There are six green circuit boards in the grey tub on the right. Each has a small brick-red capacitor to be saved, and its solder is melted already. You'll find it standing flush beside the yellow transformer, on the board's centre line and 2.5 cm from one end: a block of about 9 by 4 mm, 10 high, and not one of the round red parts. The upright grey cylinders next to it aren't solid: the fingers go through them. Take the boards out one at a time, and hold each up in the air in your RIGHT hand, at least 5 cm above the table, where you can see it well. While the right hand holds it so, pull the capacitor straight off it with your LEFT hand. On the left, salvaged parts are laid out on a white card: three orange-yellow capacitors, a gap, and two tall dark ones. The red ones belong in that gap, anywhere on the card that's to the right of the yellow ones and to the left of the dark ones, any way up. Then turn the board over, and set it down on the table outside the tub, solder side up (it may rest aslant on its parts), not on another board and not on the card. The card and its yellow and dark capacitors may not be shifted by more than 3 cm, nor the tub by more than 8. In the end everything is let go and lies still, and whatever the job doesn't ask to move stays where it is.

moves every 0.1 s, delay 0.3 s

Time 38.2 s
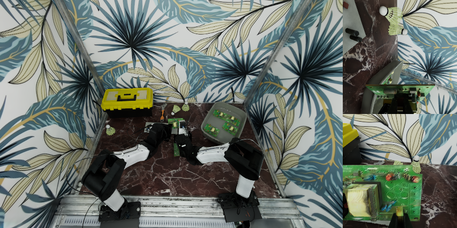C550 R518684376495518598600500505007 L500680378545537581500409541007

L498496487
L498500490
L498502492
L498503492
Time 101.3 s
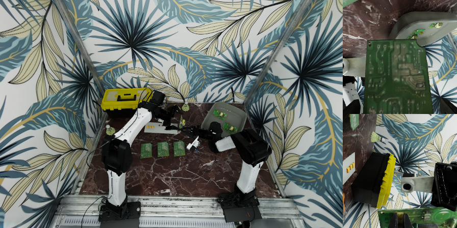C550 R514674367401499516497403476007 L515665371581558503519469593090

L501503501
L500502502
L499501502
L500501502
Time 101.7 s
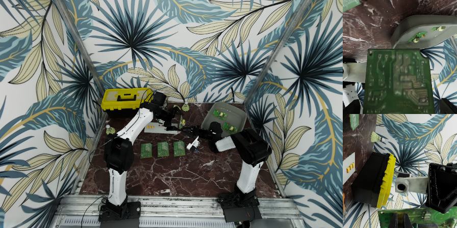C550 R514674367401499516497403476007 L516668372581559501520472594090

L500501502
hold
hold
hold
hold
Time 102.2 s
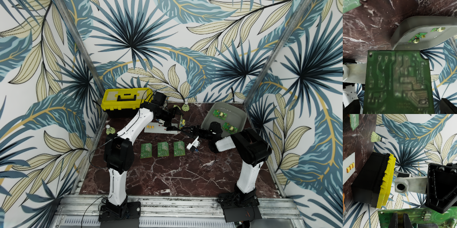C550 R514674367401499516497403476007 L516668372580560501520472594090

hold
L500499500500500500460
L500500500500500500460
L500499500500500499460
L500499500500500499460
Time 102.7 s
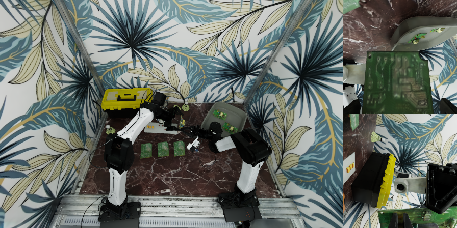C550 R514674367401499516497403476007 L516669372580560501520472594081

L500499500500500499460
R501500497501499500517
R502499496501498501517 L500499499
R509499494500498501514 L495503500502501502490
